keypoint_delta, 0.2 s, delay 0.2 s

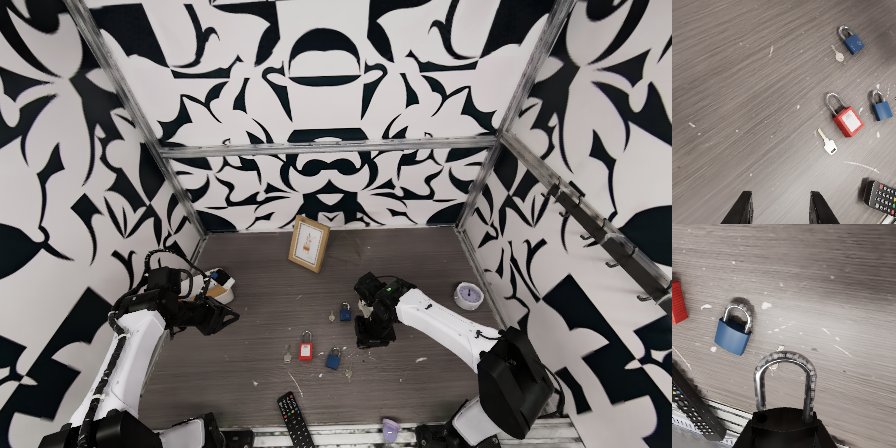R 67 767 277, -28 95 -11, 95 29 8, 31. L -300 685 326, 52 78 35, 78 -26 -58, 35. Camera 877, -1 72 70, 100 2 0

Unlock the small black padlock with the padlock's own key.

R498532508596526528538497519 L487495498510492500515479523
